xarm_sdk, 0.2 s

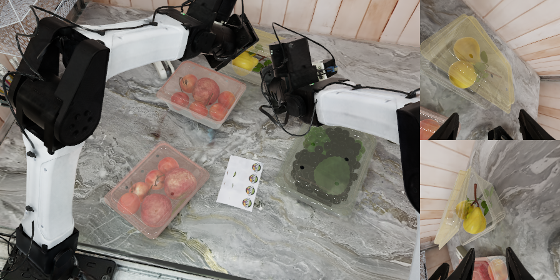R 471 -32 94, 74 21 -63, -50 -46 -74, 38. L 511 52 146, 66 -37 -66, 27 -70 66, 68. Camera -111 6 720, 53 10 -84, 19 -98 1
right.set_servo_cartesian([471.2, -31.8, 94.0, -130.8, -13.8, -62.6])
right.set_gripper_position(350)
left.set_servo_cartesian([511.5, 51.9, 145.8, 134.8, -20.9, 41.2])
left.set_gripper_position(618)

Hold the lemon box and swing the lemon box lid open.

right.set_servo_cartesian([471.2, -31.8, 94.0, -130.8, -13.8, -62.5])
right.set_gripper_position(348)
left.set_servo_cartesian([511.0, 50.0, 144.7, 134.8, -20.8, 40.8])
left.set_gripper_position(614)
